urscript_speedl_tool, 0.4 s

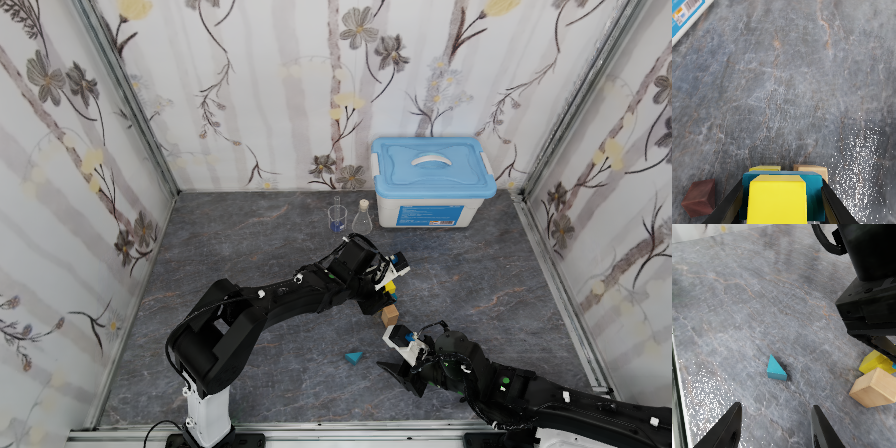R 111 785 289, -73 51 45, 51 -2 86, 47. L 121 799 444, 65 71 27, 38 0 -93, 50. Camera 905, 0 77 63, 100 0 0

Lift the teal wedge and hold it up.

speedl(in_tool([0.001, -0.001, 0.000, 0.01, 0.00, 0.00]), a=5) # right
rq_move(130) # right
speedl(in_tool([-0.014, -0.005, 0.011, 0.03, -0.01, -0.02]), a=5) # left
rq_move(138) # left
